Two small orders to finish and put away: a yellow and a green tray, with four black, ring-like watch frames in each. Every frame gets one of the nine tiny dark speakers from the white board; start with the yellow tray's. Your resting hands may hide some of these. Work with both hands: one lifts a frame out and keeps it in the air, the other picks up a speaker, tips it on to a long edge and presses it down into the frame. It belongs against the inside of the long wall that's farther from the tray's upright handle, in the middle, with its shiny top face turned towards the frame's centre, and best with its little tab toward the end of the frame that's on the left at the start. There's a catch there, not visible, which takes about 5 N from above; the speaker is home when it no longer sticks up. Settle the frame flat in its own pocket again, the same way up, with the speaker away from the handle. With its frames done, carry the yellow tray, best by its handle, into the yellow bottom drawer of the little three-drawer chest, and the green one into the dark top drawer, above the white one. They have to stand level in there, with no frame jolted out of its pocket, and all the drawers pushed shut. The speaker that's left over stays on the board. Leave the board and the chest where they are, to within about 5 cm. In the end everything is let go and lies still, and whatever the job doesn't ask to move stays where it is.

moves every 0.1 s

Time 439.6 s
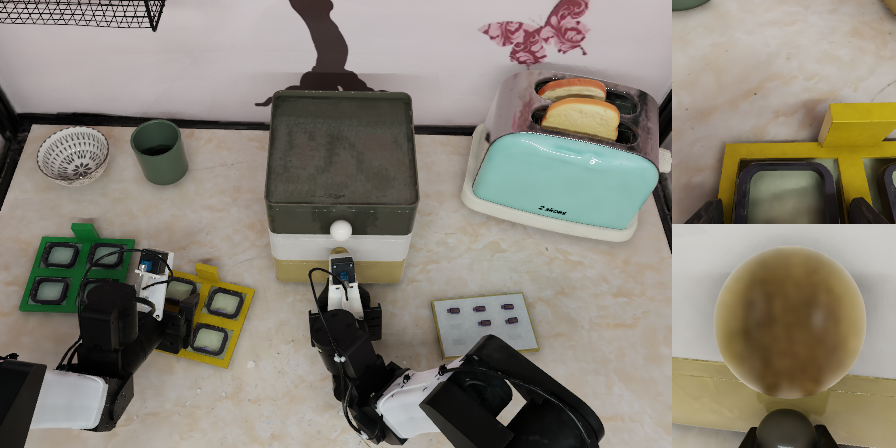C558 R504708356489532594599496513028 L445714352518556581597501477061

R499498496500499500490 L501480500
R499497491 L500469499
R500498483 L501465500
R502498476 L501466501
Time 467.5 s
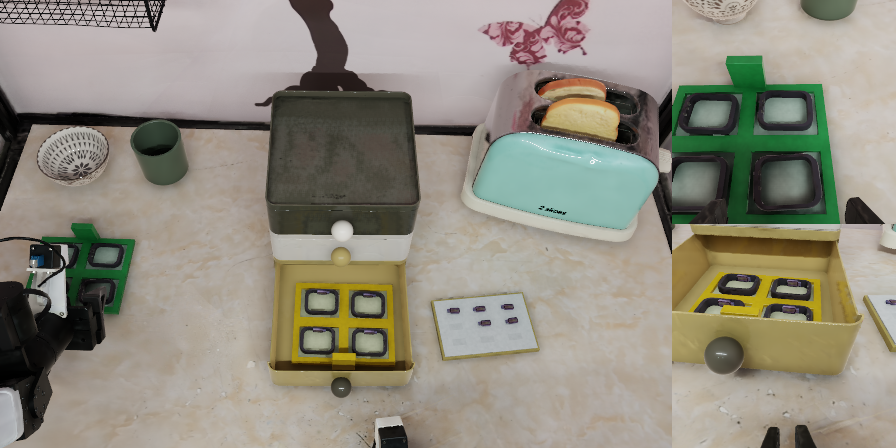C558 R519704301489532594599496512011 L415702346500556583600501500058

L500497501503499499500
L500497502
L500498501
hold
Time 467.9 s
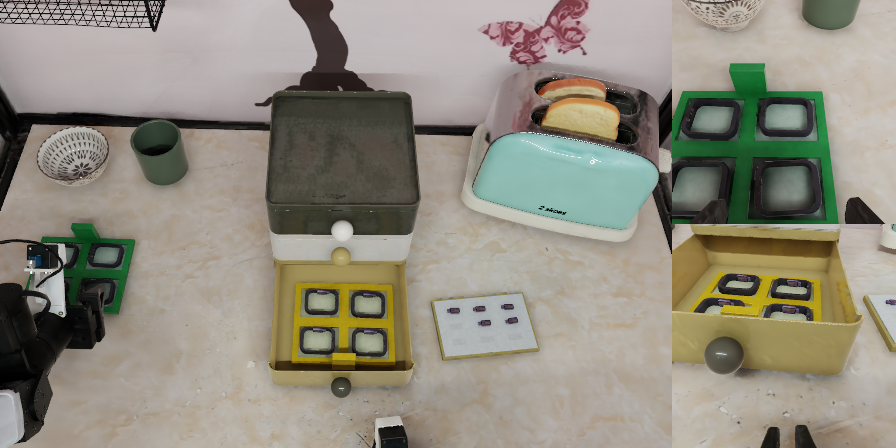C558 R519704301489532594599496512011 L414701347500554584600500501058

hold
hold
hold
R500501506 L500506504499499500500
R500501513 L500510509499498500500
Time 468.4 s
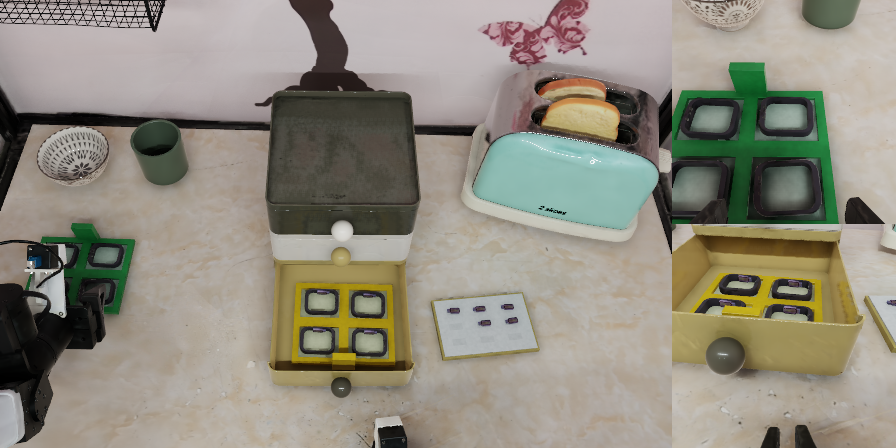C558 R518704301489532594599496513011 L414703347500555584600499501058

R499502521 L499515512499497500500
R500502527 L497513515501496501500
R498502529500498500495 L497507516503497502500
R496501528501497501495 L497503515505497503500
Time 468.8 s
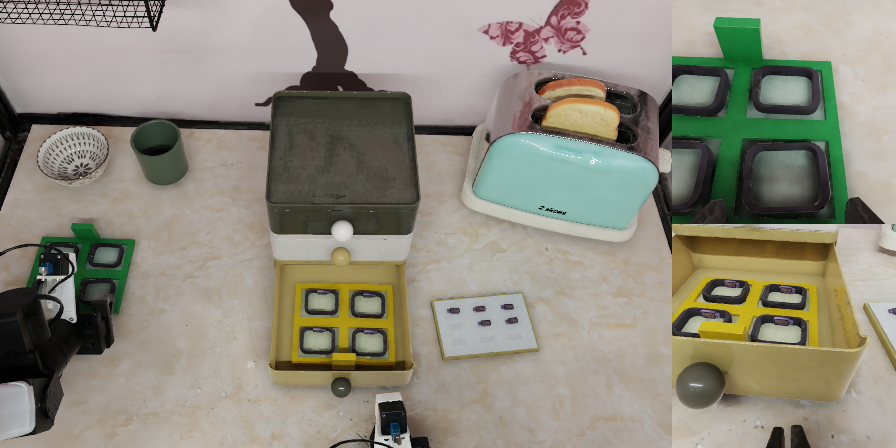C558 R519705309492532594599495511004 L415711348499559581600498502058

R494499524501497501495 L496496514506498503500
R493497520501497502500 L497491512506498503500
R492495518501497502500 L497490510504499502500
R492494519501498503500 L498491508503499502500
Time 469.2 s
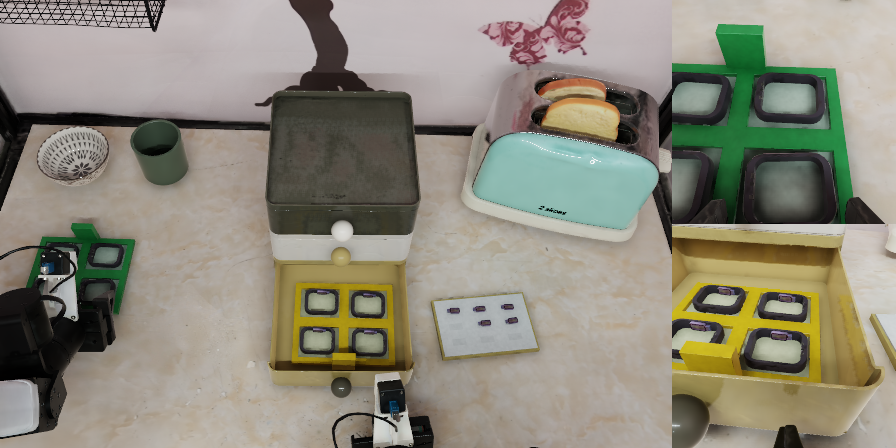C558 R519706315491533594599494512000 L414711349499556583600498503058

R493496522 L498493507502499502500
R494497526 L498493507502498502500
R494497533 L498493507502499502500
R494496539 L499495505
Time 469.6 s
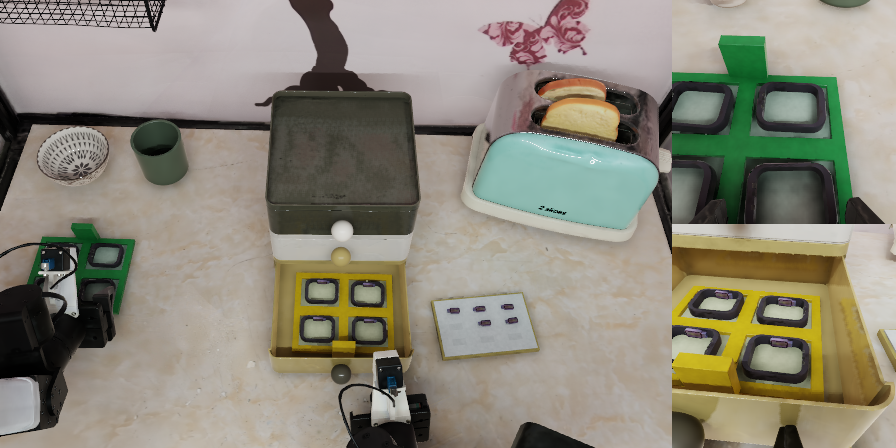C558 R519706323491533594599495511000 L414710351497555583600499504058

R493495542501498502500 L499497502
R493495543501497501500
R493496543502497501500
R493496543502496501500
